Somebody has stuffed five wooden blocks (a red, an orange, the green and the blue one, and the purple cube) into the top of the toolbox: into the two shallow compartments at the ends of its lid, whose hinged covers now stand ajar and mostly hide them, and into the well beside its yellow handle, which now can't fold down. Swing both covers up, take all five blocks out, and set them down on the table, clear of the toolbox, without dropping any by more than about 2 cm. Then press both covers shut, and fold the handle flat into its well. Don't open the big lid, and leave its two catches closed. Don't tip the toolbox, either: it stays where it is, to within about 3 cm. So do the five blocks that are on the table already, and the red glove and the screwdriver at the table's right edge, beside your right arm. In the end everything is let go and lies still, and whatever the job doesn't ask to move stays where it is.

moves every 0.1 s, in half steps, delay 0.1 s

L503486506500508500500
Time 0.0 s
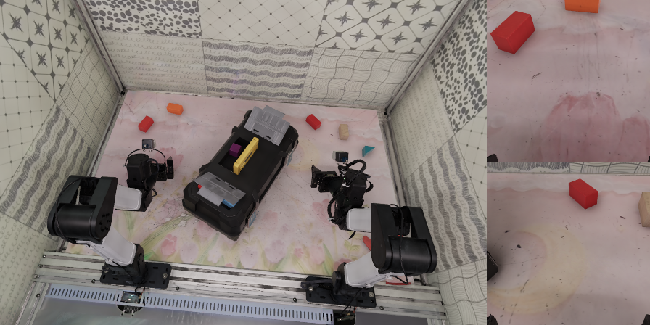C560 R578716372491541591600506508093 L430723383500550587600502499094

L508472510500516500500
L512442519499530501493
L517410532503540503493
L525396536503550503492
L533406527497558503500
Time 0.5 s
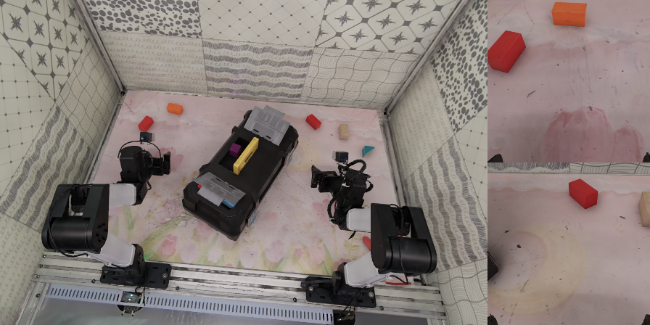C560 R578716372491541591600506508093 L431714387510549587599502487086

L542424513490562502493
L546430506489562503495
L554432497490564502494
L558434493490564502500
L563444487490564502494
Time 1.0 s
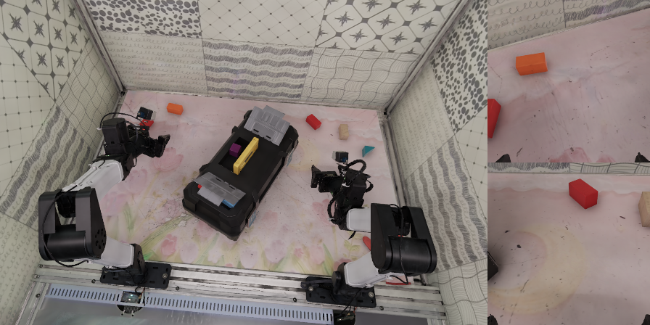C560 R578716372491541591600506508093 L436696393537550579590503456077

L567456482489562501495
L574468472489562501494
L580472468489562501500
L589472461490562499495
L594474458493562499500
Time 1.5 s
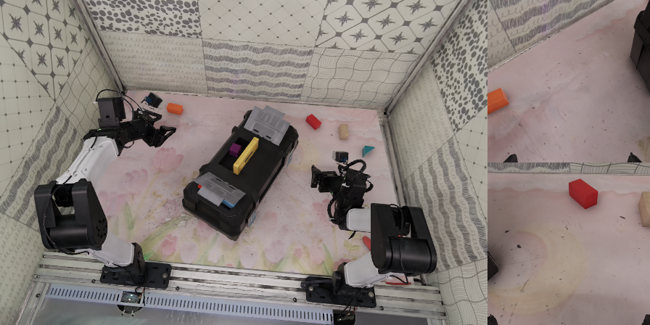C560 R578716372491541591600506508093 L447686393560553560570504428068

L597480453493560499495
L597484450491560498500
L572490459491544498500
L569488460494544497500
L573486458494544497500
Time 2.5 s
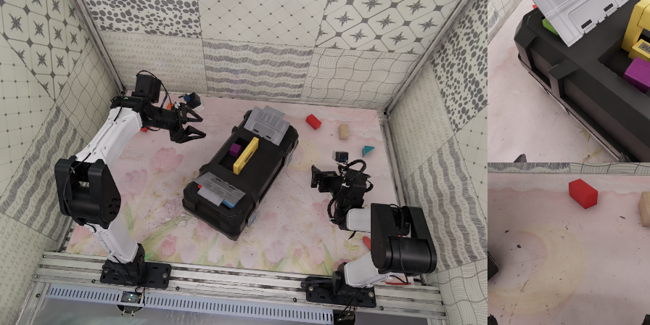C560 R578716372491541591600506508093 L476680384580557518520502402057

L560486457493538496500
L558484463493538496500
L553488462491534495494
L543490464490530496494
L535490467490524496500
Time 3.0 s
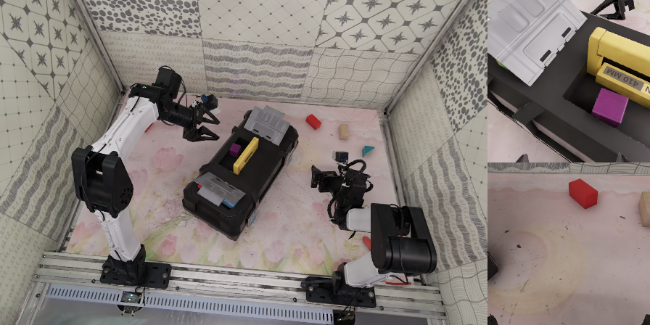C560 R578716372491541591600506508093 L487679380582558500499502400053

L530488470490522496500
L525490472491518495500
L519490476491514495500
L516492477491512495500
L519490479491514495500
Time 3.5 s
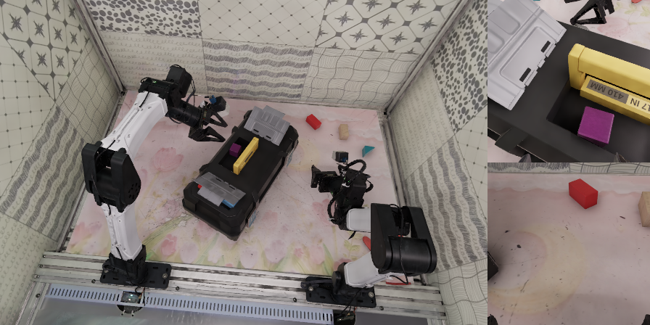C560 R578716372491541591600506508093 L492678378581558492489501401052

L522490479491514495500
L522492479491514495500
L516494479491510495500
L509494481491508495500
L505492486491506495500
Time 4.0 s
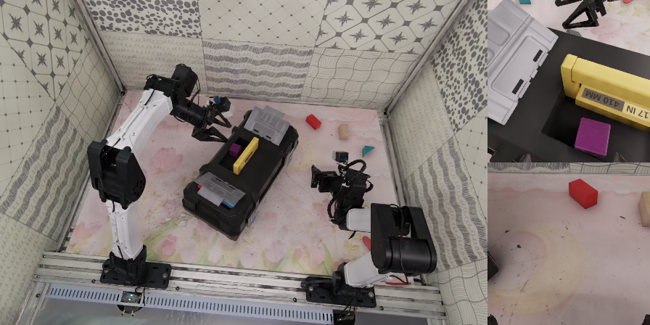C560 R578716372491541591600506508093 L494678377580558488484501401052

L506492487491504495500
L505492488493504493500
L505492488493504493500
L505494488493504493500
L504496493494502497500
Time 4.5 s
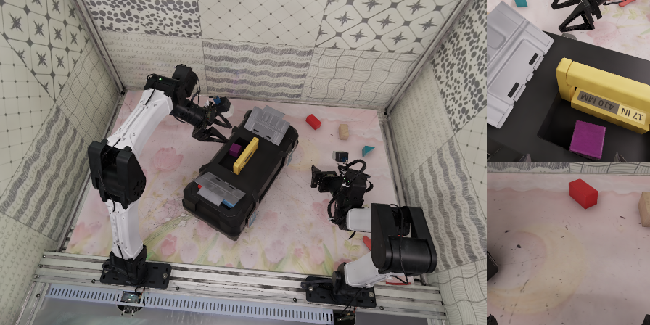C560 R578716372491541591600506508093 L495677376581557486483499401052

L501498496
hold
hold
hold
hold
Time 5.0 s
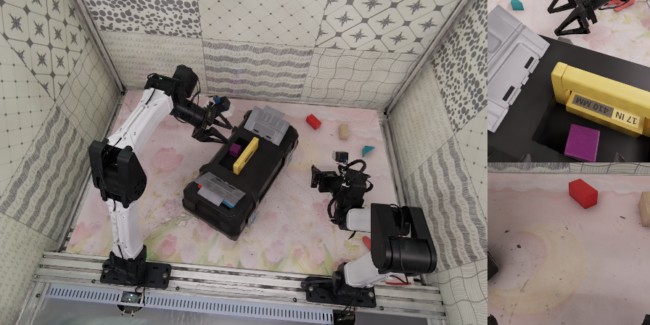C560 R578716372491541591600506508093 L495676375581556484482497402052

L503510497503504503500
L504522496503508506500
L507540490503514511500
L506556487504518517500
L515564484504516520500
L522566482505512518500
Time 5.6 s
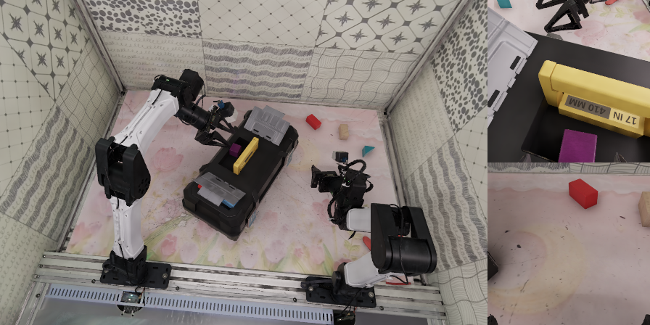C560 R578716372491541591600506508093 L497681373579558478475497403052

L522554485506508514500
L519550491503502511500
L509532502506498508500
L499522507505496507500
L493514507503496506495
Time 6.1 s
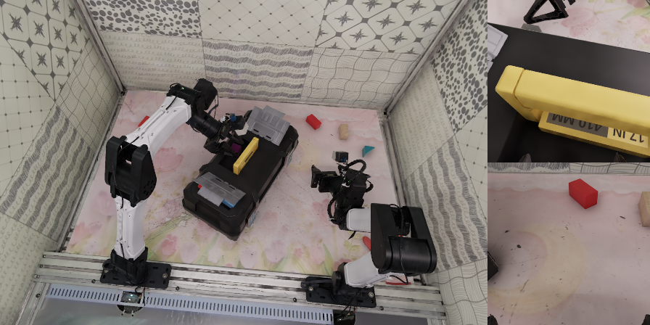C560 R578716372491541591600506508093 L503688369574561474469498405052

L490512505502496507495
L490512502502496507491
L490512502500496508494
L493510502500496506486
L496502502502498504489
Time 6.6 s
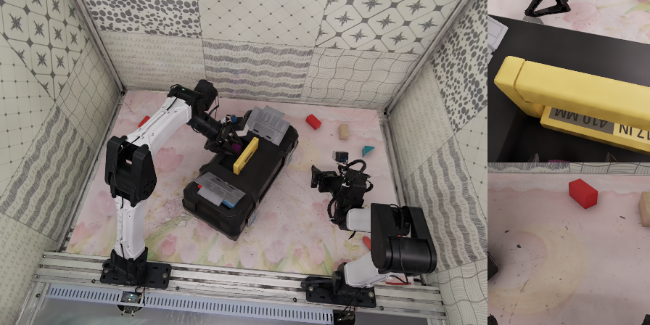C560 R578716372491541591600506508093 L502690370573563475470498405039

L497500500501498501479
L499496499500500500485
L499496499500500500488
L499496499500500500488
L499486499500500500488
L499476499
L499452499
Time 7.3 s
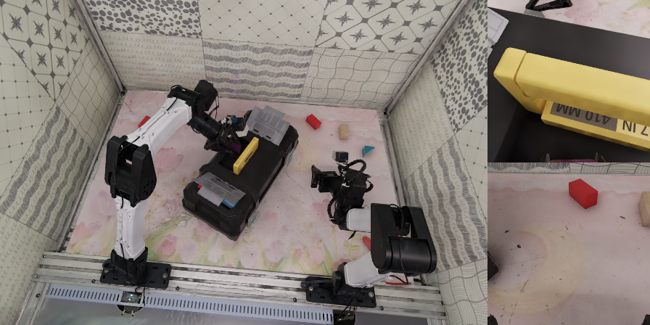C560 R578716372491541591600506508093 L502691370573564475470497405028

L500428500
L500412500
L501418496
L500456492492500503490
L500496492486500504490
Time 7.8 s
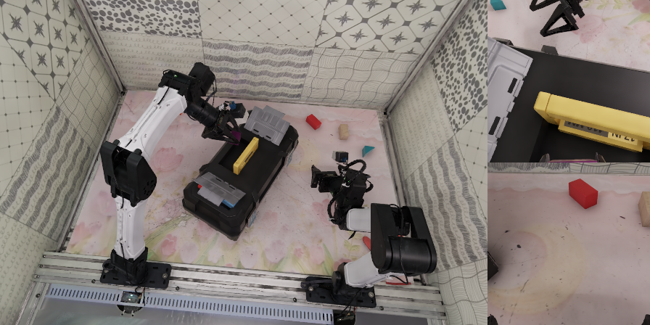C560 R578716372491541591600506508093 L502674371574564480471505404028

L498524493485500505490
L501526499488500505490
L503524503490500502490
L503524503490500502490
L504520504493500502490
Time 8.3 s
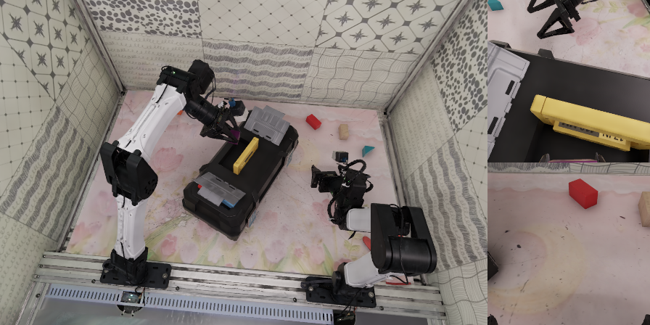C560 R578716372491541591600506508093 L501673370573564478471501404028

L504512501
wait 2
L500496500
L500496500
L501496499
L501496499
L501496499
L500496500
L500496500
L500496500
L482496502500496497490
L463496505500490497490
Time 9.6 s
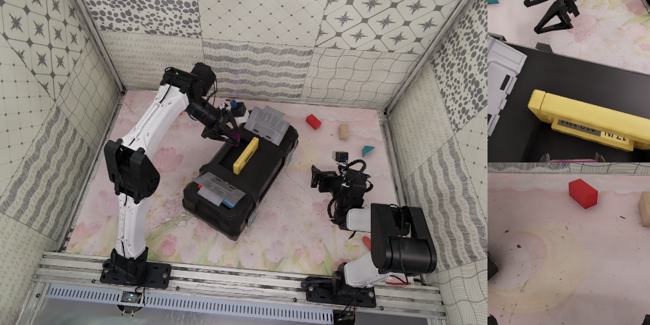C560 R578716372491541591600506508093 L502676370573564476471497404028

L437496508501482499490
L416482516507476498490
L415470517512476495490
L416478519514474496490
L419494516513472498490
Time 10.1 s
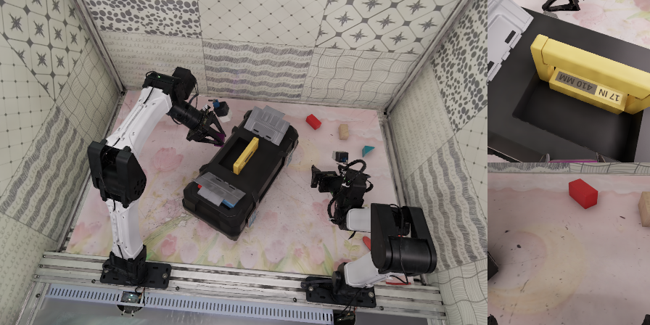C560 R578716372491541591600506508093 L489678372575564483483493402028

L419506516510472498490
L423516520511470499490
L426524522513468498490
L432530522513470501490
L440540524514470499490
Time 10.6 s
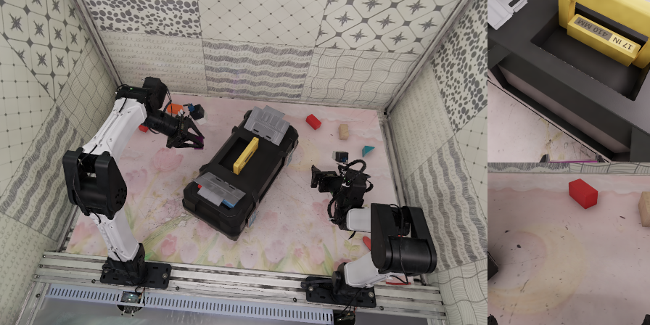C560 R578716372491541591600506508093 L473685373577564496503491400028

L446548527516470501490
L452554524514470502490
L460558526516470503490
L468560530517470505490
L472564531519472506490
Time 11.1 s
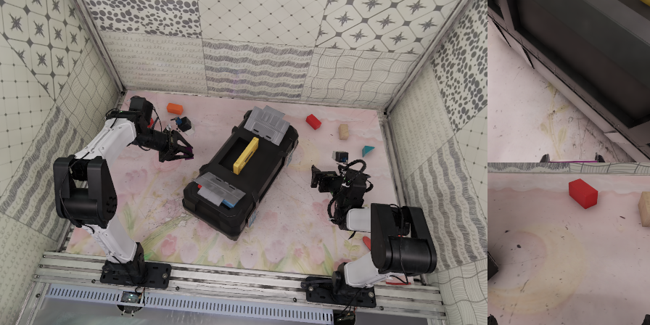C560 R578716372491541591600506508093 L464699372577564509520489403028

L476566535519472506490
L479566538519472506490
L482564538519472506490
L485560538519474506490
L486556539519478506490
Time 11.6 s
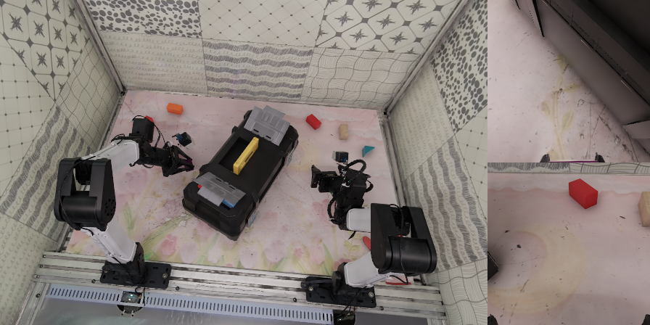C560 R578716372491541591600506508093 L462716372574564519534489406028

L489550539519480506490
L490546534516484506490
L492532530513486506490
L490524529512490505490
L490522526512492505490
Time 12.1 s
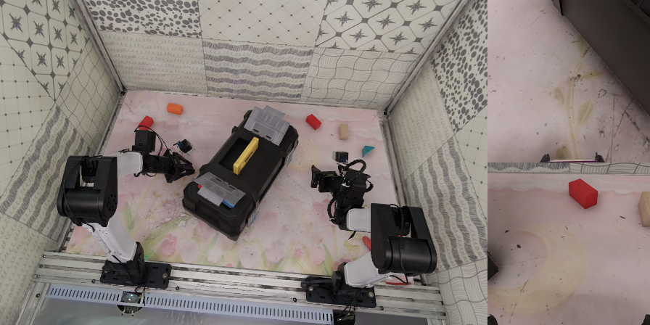C560 R578716372491541591600506508093 L461725374572564528542493410028

L493524520509494505490
L492526515507496507490
L492524515507496507490
L491524513507496507490
L492524512506496505490
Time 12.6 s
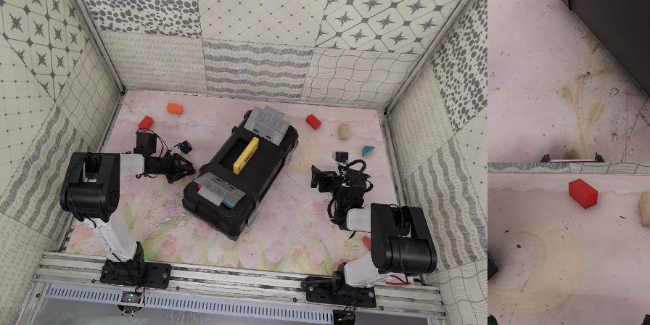C560 R578716372491541591600506508093 L461729375572563530543494410028

L492520512505496507490
L492512512506496505490
L492508512507496507490
L492506512506496505490
L493506510505496507490
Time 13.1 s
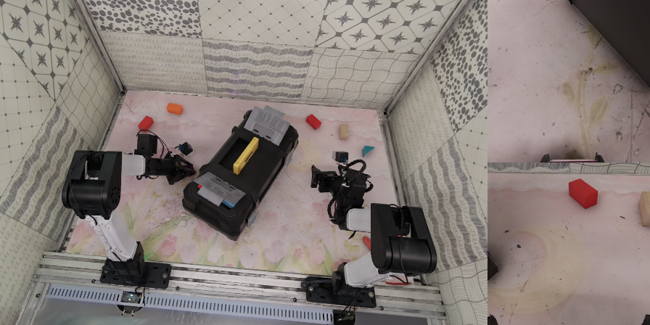C560 R578716372491541591600506508093 L461731375572563530543494410028

L492506509505496507490
L493506507503496506490
L495504506
L497502503
hold
